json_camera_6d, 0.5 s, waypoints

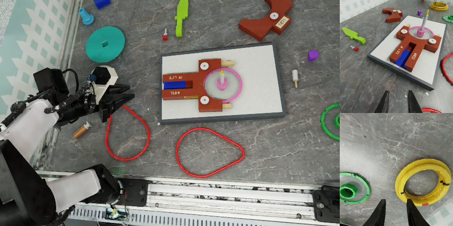R 509 -92 594, 21 26 94, 84 -54 -5, 30. L -115 -56 692, 86 -30 43, 46 81 -36, 22. Camera 712, -20 -31 -93
{"right": {"position": [0.509, -0.092, 0.594], "rotation": [-0.495, -0.803, 0.331, 0.842, -0.538, -0.046], "gripper": 0.030}, "left": {"position": [-0.115, -0.056, 0.692], "rotation": [0.240, -0.502, -0.831, 0.459, 0.813, -0.359], "gripper": 0.022}}

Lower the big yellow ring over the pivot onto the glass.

{"right": {"position": [0.523, -0.083, 0.597], "rotation": [-0.476, -0.801, 0.364, 0.858, -0.514, -0.010], "gripper": 0.030}, "left": {"position": [-0.115, -0.056, 0.692], "rotation": [0.241, -0.502, -0.830, 0.459, 0.813, -0.358], "gripper": 0.022}}
